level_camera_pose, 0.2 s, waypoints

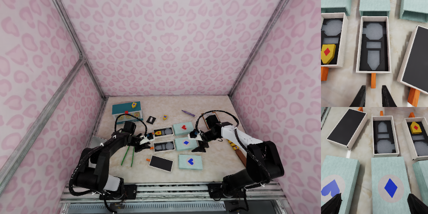R 196 800 360, -71 70 -5, -8 -1 100, 91. L -81 828 359, 69 72 10, 14 0 -99, 23. Camera 893, 0 77 64, 100 0 0
R549700340429570495492499600091 L480707340569572510514500401023

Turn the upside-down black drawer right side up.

R542701336429571502503501600092 L480706340569572508513499401024
